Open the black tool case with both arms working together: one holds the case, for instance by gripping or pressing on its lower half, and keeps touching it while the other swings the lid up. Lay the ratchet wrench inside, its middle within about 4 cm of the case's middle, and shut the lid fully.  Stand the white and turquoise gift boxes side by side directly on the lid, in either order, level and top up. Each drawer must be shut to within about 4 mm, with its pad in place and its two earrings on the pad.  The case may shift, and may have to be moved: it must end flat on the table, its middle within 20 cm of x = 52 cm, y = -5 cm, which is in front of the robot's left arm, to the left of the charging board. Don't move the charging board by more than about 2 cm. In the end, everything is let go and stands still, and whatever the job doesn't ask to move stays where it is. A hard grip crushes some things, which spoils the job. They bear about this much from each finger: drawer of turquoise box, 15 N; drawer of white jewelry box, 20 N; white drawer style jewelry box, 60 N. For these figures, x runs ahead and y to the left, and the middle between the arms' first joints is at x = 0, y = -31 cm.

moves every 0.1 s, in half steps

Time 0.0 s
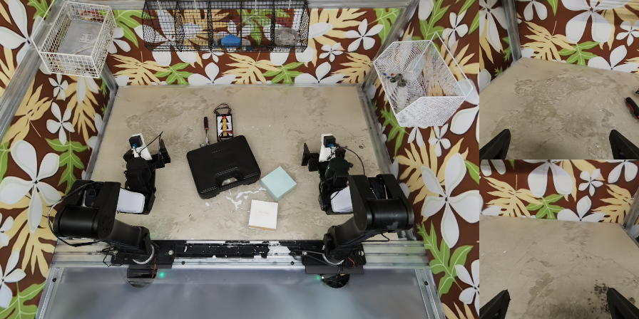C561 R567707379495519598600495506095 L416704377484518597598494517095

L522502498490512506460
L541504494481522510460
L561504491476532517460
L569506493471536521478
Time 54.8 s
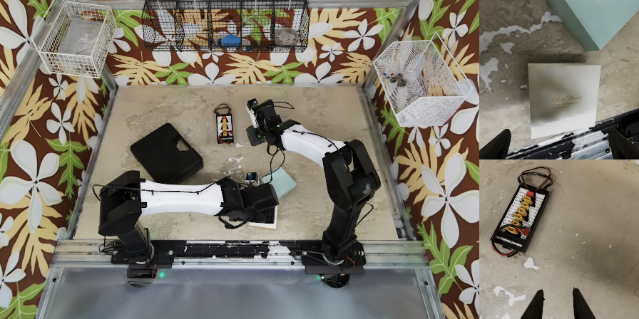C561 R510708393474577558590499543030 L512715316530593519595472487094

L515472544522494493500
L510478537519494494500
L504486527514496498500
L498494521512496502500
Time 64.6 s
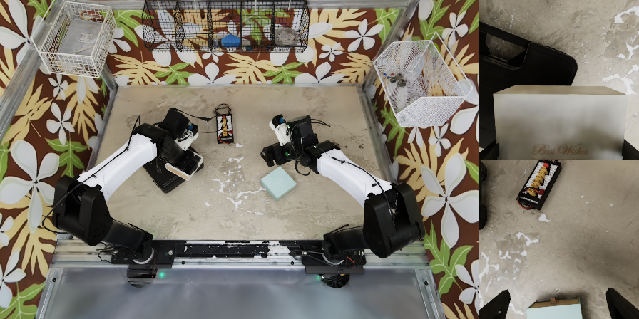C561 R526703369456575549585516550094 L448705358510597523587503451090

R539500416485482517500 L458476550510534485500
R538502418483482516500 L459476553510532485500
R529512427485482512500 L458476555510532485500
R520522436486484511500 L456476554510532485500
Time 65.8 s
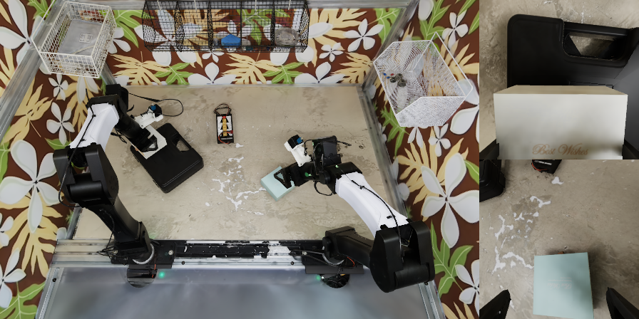C561 R535709353445574539578528556094 L414705379518597518572499430090

R496506503 L490512528511520488500
R497506501 L502512522511516488500
R498508499 L510514519512510486500
R498508499 L513516518512508486500
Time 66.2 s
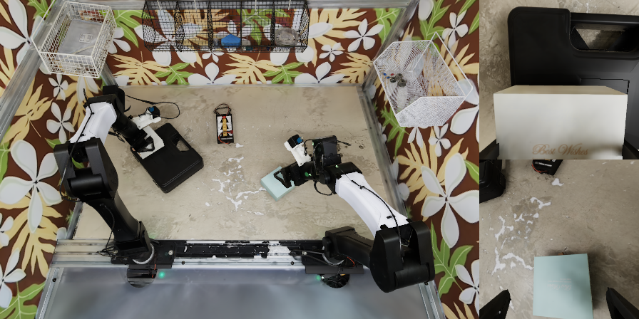C561 R535708353445574539578528556094 L411708380520597516568498426090

R498508499 L514520516512506486500
R498508499 L514518516511504488500
R498508499 L514510516511504488500
R498508499 L513506518513504489500
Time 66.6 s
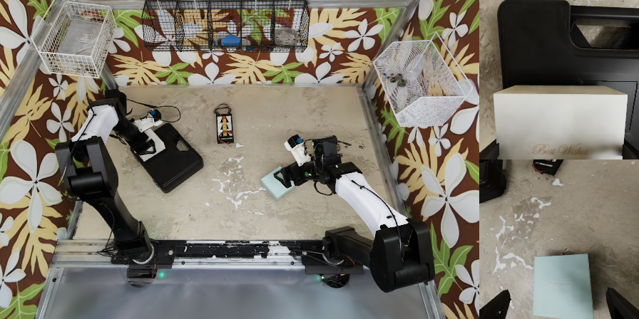C561 R535708353444573539577529556094 L412712380520597516567498426090

R498508499 L513508518513504489500
R498506499 L515512515511504488500
L513512514511504488500
L514510512509504487500
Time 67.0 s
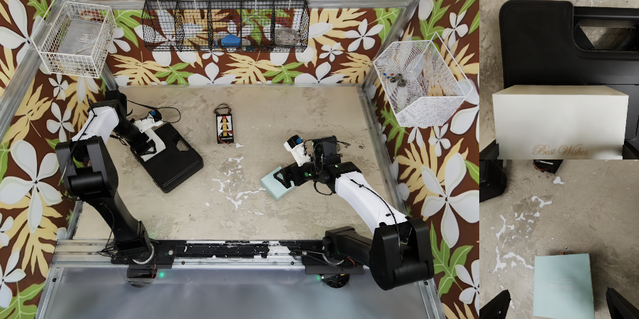C561 R534709353444573538577530557094 L411713381520596517567499426090

L515508510508504488500
L515506510508504488500
L514506507506502489500
L514506507506502489500
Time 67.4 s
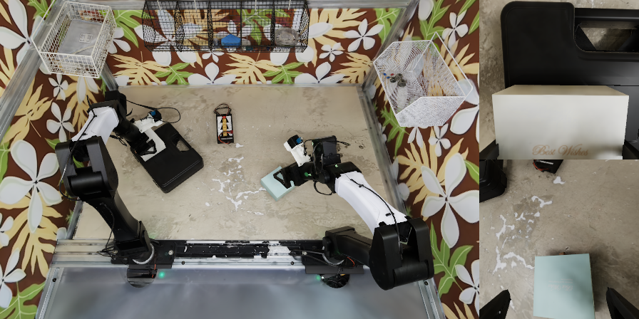C561 R534709353444573538577530557094 L411713381521596518567499426090

L514506507506502489500
L514506507506502489500
L514506507506502489500
L514506507506504489500
L514506507506504489500
L513504505506502489500
L513504505505502491500
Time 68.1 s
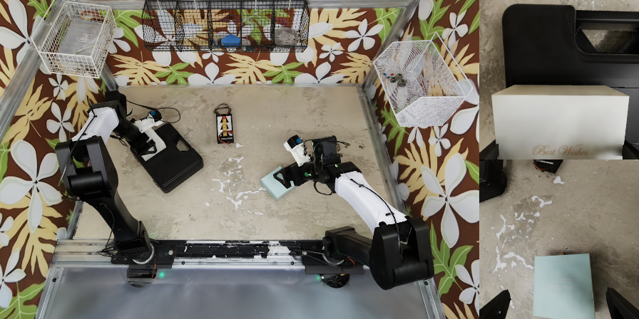C561 R534709353444574538577530557094 L412714382521596519567500426090

L514504503503502490500
L512504502503502490500
L512504502503502490500
L512504502503502490514
L512504502503502490505
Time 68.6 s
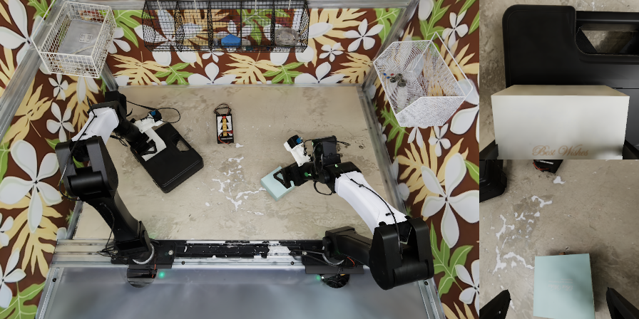C561 R534709353444574538577530557094 L412714382522596519567499426092

L512502502503502490500
L511496506504502493500
L507494504505502496500
L504494505
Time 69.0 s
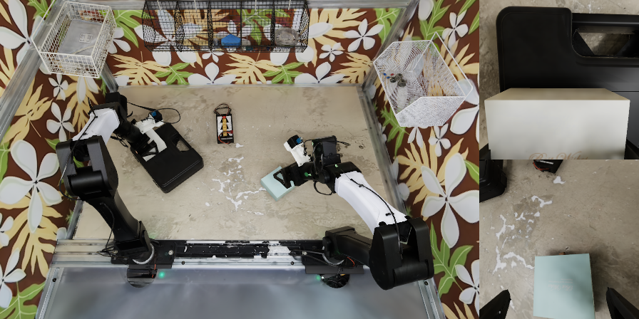C561 R534709353444574538577530557094 L413715382524595519567498425094

R497516501 L504480505
R493534501500498500500 L504466505
R491548500 L504450505
R490548502500498500500 L503432506
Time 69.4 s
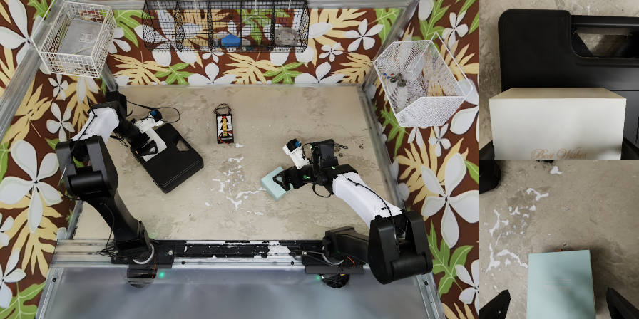C561 R534716352444575536577531556094 L413713382524595519567498425094

R488540505 L503412506
R490534511506498501500 L504398502
R493528510506500501500 L490398479504496497500
R493524510506500501500 L478406455504490497500
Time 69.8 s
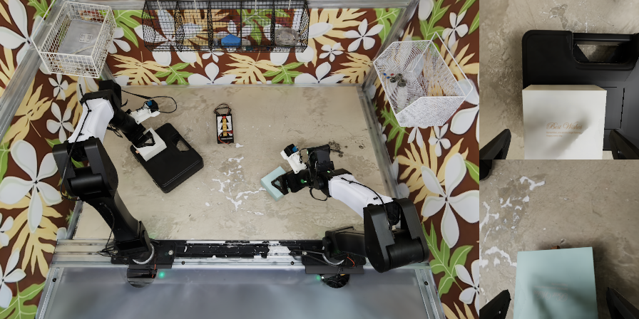C561 R533722352444575535576531557094 L412703383524595520567498426094

R494512508506500501500 L478430450502490496500
R493504505 L470438441503486499500
R492500503 L468448436503484499500
R493500501 L462454426503480499500
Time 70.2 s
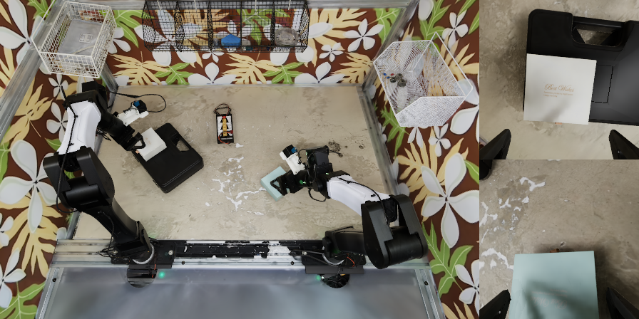C561 R533724353443574536575530558094 L406696375523595521574498432094

R492502498 L456454421504478500500
R495502497 L456454421504478500500
R493502496 L458456424504480500500
R496502495500504496500 L459458427504480500500
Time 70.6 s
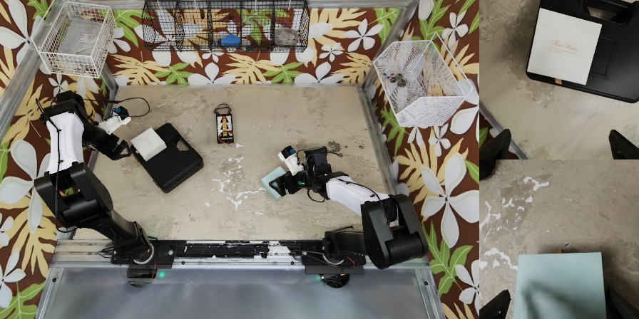C561 R531724352442573536575530559094 L397691363519595525583498444094

R497502496503506495500 L466462431504484500500
R498500499504506493500 L473466439504486500500
R500498500505506496500 L482468448505490498500
R501496503505506496500 L491474461505494498500
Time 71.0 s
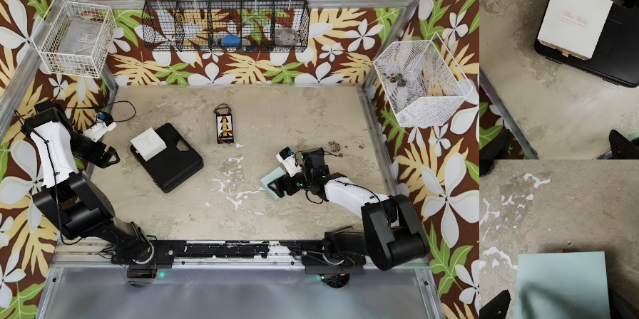C561 R530724351444574536575528559094 L391689355516595527587498452094

R500498500507504490500 L501478476
R498500499513504484500 L509482487
R498502499517504480500 L511482492
R501506503518506478500 L510482494
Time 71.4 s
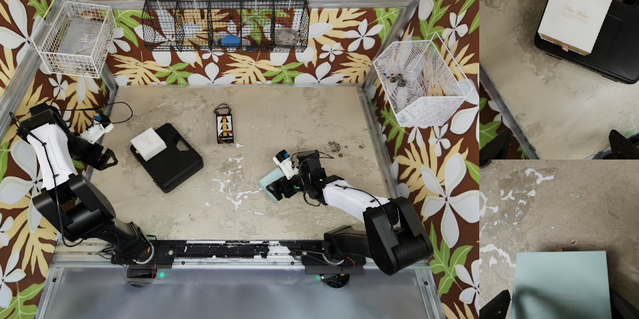C561 R529725350448576539576520562094 L390688353517595527588498453094

R505510507518508478500 L510482494
R508512511518510478500 L507482495
R510506512515510483500 L507482495
R510508512515510485500 L507482495
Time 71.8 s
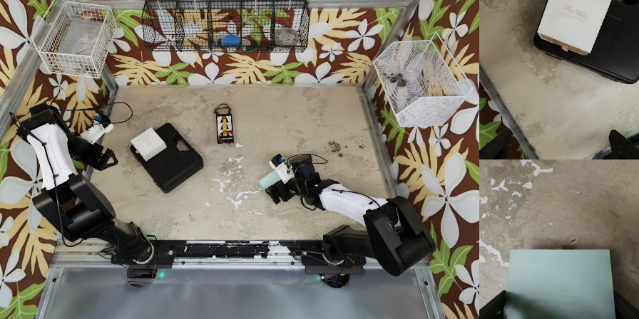C561 R529727349455578544577509563094 L390688353517595526588497453094

R508510511514510487500 L507482495
R506510510513508489500 L507482495
R508510511510508489500 L507484495
R507508513509508491500 L504490497
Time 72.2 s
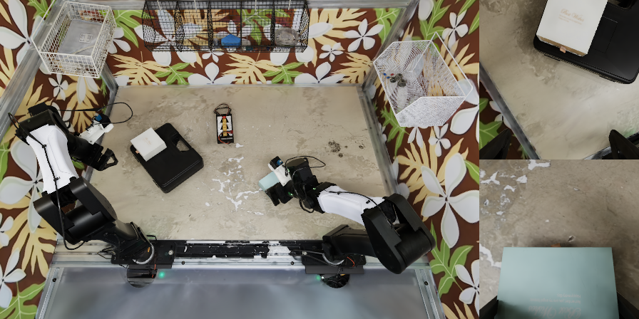C561 R529729349459578547578503563094 L391686352517594528588499452094

R505504512508508493500 L503496499
R504502509506506497500
R505498507505506498500
R505498507505506498500
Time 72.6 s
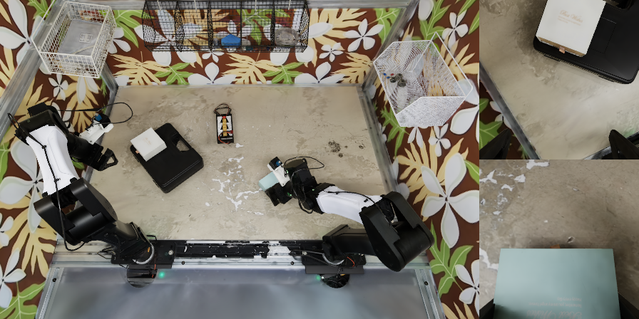C561 R529730350460578549578501563094 L391686352517594529588499452094

R505498507504506497500
R505498507504506497500
R505498507504506497500
R505498507504506497500
R505498507504506497500
R505498507504506497500
R505498507504506497500
